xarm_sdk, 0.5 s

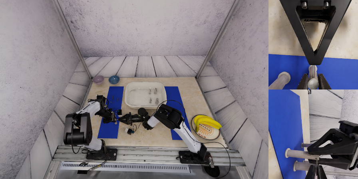R 226 203 63, -8 100 -4, 1 4 100, 2. L 225 248 58, 2 -45 -89, -100 -9 2, 13. Camera -157 50 862, 65 6 -76, 4 -100 -4
right.set_servo_cartesian([226.1, 203.2, 62.6, 92.5, -0.8, -175.3])
right.set_gripper_position(17)
left.set_servo_cartesian([225.0, 247.7, 57.8, 178.7, -26.7, -84.5])
left.set_gripper_position(128)

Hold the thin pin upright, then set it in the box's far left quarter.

right.set_servo_cartesian([224.6, 219.4, 62.4, 92.6, -1.0, -175.4])
right.set_gripper_position(0)
left.set_servo_cartesian([225.5, 248.1, 54.3, 179.9, -29.5, -86.2])
left.set_gripper_position(0)
